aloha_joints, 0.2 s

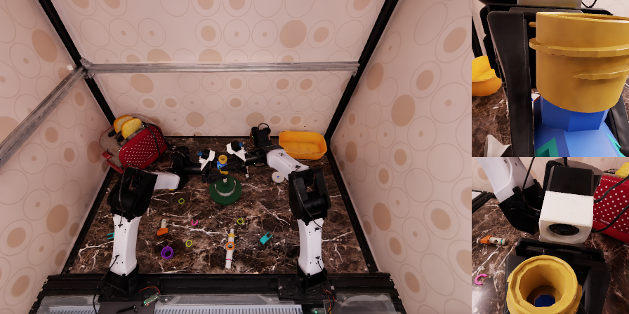R joints 22 120 93 -25 -72 -55, 408 -11 188, -10 97 -23, 99 12 7, 31. L joints -21 127 73 47 72 8, 410 -14 148, -3 -100 -3, -100 3 -1, 58. Camera -131 -52 878, 64 -1 -77, -1 -100 1
[-0.362, 2.217, 1.268, 0.820, 1.250, 0.136, 0.65, 0.387, 2.099, 1.626, -0.436, -1.265, -0.962, 0.35]

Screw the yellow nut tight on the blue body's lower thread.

[-0.366, 2.219, 1.285, 0.798, 1.247, 0.129, 0.65, 0.384, 2.109, 1.627, -0.461, -1.291, -0.943, 0.23]
